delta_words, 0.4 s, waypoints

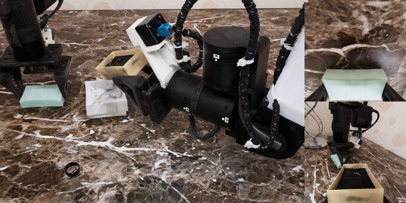R -39 288 412, -78 11 61, 58 -20 79, 46. L -217 378 474, 2 100 -2, 100 -2 4, 80. Camera 397, 0 65 76, 100 1 0

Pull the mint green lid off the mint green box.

R close 2 L left 3 down 1 tipleft 1 close 3
